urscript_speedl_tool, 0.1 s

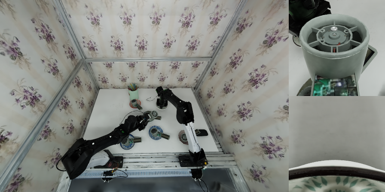R 175 866 606, 3 99 16, 99 -1 -14, 39. L 20 726 384, 69 38 62, 52 34 -78, 36. Camera 896, 0 76 65, 100 -1 0

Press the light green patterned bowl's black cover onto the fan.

speedl(in_tool([-0.005, 0.003, 0.003, 0.00, 0.00, 0.00]), a=5) # right
rq_move(147) # right
speedl(in_tool([0.000, 0.000, 0.000, 0.00, 0.00, 0.00]), a=5) # left
rq_move(255) # left
